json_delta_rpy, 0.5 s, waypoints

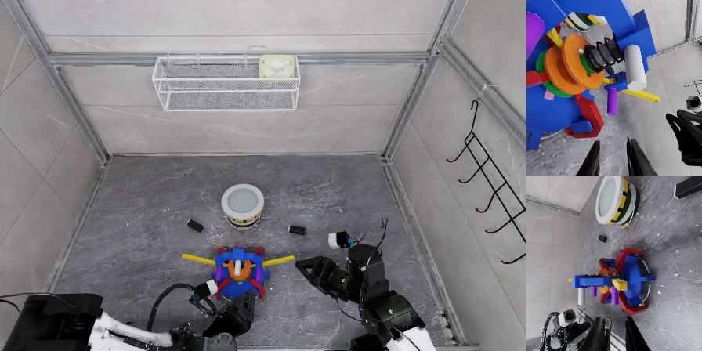R 190 -158 170, 54 68 -49, -5 -55 -83, 20. L 140 -20 112, 83 -49 -27, -1 -50 87, 22. Camera -120 -51 885, 65 -1 -76, -2 -100 0

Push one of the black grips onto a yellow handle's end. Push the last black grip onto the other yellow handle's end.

{"right": {"position": {"x": 0.4, "y": -0.1, "z": -1.1}, "rotation": {"roll": -0.1, "pitch": 0.2, "yaw": 0.0}}, "left": {"position": {"x": 0.9, "y": 7.7, "z": 1.4}, "rotation": {"roll": 0.5, "pitch": -0.5, "yaw": 1.5}}}
